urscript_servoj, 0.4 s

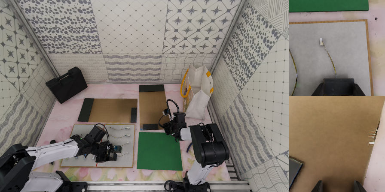R joints 7 97 33 16 -12 -15, 365 -227 15, 62 27 -74, 42 -91 1, 41. L joints -38 78 30 -19 25 50, 157 89 38, 0 -56 -83, -100 4 -3, 38. Camera -116 -79 896, 63 0 -77, 0 -100 0
servoj([0.1252, 1.7010, 0.5791, 0.2836, -0.2018, -0.2546]) # right
rq_move(144) # right
servoj([-0.6651, 1.3572, 0.5213, -0.3399, 0.4313, 0.8746]) # left
rq_move(153) # left

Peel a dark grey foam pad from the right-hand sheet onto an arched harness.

servoj([0.1245, 1.7166, 0.5755, 0.2563, -0.2021, -0.2549]) # right
servoj([-0.6596, 1.4078, 0.5316, -0.3338, 0.4372, 0.8782]) # left
rq_move(168) # left
